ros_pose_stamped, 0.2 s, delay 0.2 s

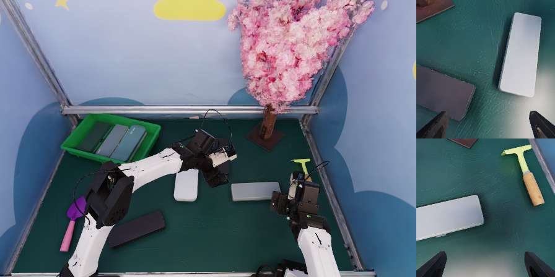R 253 -357 101, 65 -14 -75, -20 -98 0, 92. L 373 -126 98, 18 -63 -75, -95 -30 2, 92. Camera -132 -54 891, 65 -2 -76, -1 -100 2
right_pose: {position: {x: 0.2527, y: -0.3569, z: 0.1005}, orientation: {x: 0.930, y: -0.094, z: 0.354, w: 0.038}}
right_gripper: {position: 0.0918}
left_pose: {position: {x: 0.3728, y: -0.1259, z: 0.0975}, orientation: {x: 0.756, y: -0.552, z: 0.277, w: 0.215}}
left_gripper: {position: 0.0918}

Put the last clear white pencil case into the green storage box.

right_pose: {position: {x: 0.2526, y: -0.3567, z: 0.1004}, orientation: {x: 0.930, y: -0.093, z: 0.354, w: 0.037}}
left_pose: {position: {x: 0.3469, y: -0.1820, z: 0.0971}, orientation: {x: 0.707, y: -0.605, z: 0.272, w: 0.246}}
left_gripper: {position: 0.0913}
